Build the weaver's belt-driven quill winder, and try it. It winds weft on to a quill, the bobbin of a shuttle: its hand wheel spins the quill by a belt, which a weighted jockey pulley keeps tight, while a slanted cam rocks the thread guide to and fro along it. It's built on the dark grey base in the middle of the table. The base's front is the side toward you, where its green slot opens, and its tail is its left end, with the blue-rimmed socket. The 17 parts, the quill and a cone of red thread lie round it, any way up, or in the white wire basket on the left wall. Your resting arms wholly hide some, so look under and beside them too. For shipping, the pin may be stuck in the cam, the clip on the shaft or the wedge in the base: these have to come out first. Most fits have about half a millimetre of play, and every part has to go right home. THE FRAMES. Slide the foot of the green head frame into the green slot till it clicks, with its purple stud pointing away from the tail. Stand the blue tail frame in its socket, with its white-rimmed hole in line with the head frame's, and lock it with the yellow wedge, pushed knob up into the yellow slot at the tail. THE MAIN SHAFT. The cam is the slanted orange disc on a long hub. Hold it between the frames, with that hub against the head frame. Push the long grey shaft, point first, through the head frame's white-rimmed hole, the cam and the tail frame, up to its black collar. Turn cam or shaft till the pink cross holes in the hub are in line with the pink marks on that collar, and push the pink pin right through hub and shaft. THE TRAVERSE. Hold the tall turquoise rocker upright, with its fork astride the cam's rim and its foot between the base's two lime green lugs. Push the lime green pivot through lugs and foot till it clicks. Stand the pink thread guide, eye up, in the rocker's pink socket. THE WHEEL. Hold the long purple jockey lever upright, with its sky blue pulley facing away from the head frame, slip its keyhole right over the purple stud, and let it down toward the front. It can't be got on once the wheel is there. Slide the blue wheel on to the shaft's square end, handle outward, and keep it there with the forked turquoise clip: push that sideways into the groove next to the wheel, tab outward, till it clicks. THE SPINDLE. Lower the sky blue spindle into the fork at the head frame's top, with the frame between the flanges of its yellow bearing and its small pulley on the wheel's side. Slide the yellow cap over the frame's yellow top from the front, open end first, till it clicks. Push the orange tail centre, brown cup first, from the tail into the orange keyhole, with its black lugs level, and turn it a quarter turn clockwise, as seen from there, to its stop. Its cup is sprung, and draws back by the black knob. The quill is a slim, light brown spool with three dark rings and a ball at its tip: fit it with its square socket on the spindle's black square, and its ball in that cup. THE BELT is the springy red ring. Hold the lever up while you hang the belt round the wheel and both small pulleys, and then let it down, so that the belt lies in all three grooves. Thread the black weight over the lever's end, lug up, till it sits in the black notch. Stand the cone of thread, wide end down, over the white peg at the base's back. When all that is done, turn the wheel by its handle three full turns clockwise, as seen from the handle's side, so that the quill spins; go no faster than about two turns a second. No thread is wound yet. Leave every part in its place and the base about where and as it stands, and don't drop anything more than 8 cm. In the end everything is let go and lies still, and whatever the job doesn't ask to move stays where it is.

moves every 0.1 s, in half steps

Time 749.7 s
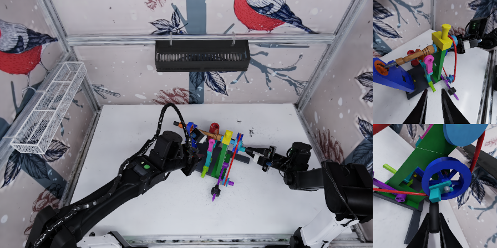C550 R563684373418517554528429565018 L512661351566553553562500422025

R487504470
R489500473
R488498471
R486498465
R485496464
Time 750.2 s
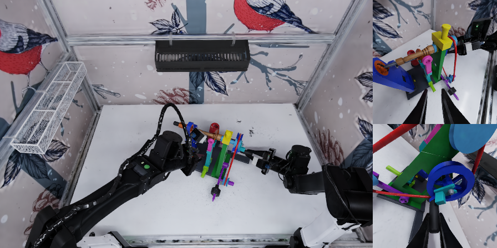C550 R562684370419518555529429565018 L512661351566553553562500422025

R486494465501494502500
R489494473
R493496480
R492496483
R492496483
